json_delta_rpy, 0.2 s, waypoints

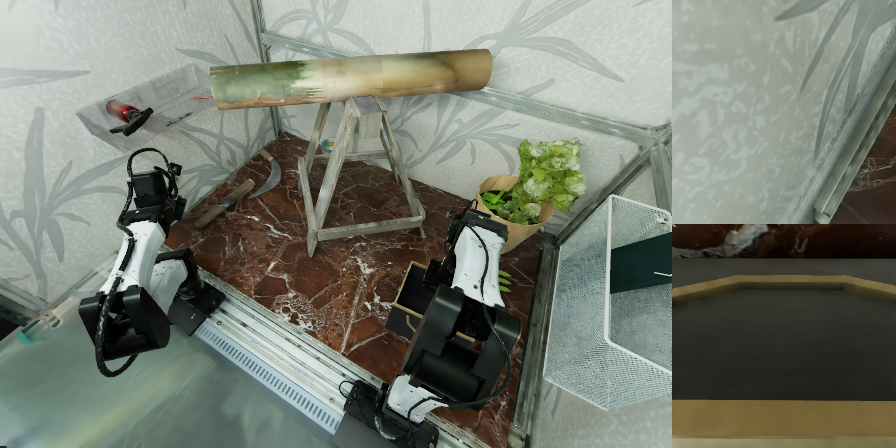R 261 -294 130, -7 0 -100, 6 -100 0, 4. L 144 497 150, 42 73 -53, 50 -68 -54, 22. Camera -117 -236 782, 54 32 -78, 51 -86 0

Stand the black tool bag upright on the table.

{"right": {"position": {"x": 13.2, "y": 1.2, "z": 9.8}, "rotation": {"roll": 0.5, "pitch": -3.7, "yaw": -2.9}, "grip": 0.00}, "left": {"position": {"x": 0.0, "y": -0.1, "z": -0.2}, "rotation": {"roll": 0.0, "pitch": 0.0, "yaw": -0.1}}}
